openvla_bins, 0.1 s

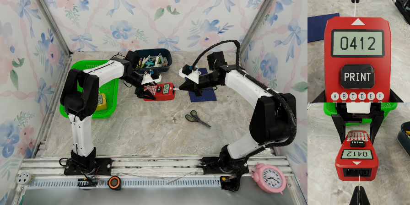R 132 -69 821, -80 20 56, 15 -84 52, 0. L 3 -53 877, 77 46 45, -17 82 -55, 71. Camera 842, 1 -53 -84

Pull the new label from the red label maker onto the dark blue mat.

128 128 128 128 128 128 0 128 128 128 128 128 128 165
